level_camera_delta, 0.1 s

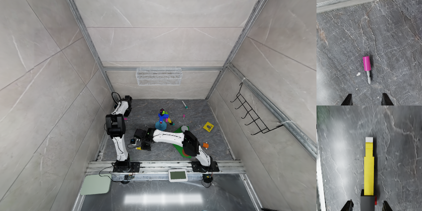R -112 826 260, -27 96 -2, 0 2 100, 37. L -326 805 560, -36 92 14, 25 -5 97, 34. Camera 910, 0 76 65, 100 0 0

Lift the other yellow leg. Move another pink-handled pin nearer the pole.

R503510503503502495499 L494516500494492490501
